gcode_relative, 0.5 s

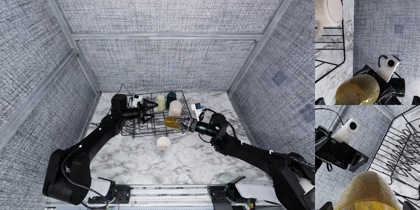R 300 -49 231, 40 91 -10, 51 -31 -80, 72. L 344 84 260, 31 -92 -23, 5 -22 97, 91. Camera -61 65 795, 64 0 -77, 0 -100 0

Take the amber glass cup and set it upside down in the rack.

T1 G91 G1 X15.4 Y9.2 Z4.1 A2.8 B1.2 C0.5 S30.8
T2 G91 G1 X-18.3 Y-2.1 Z0.7 A-4.0 B5.1 C1.0 S91.1
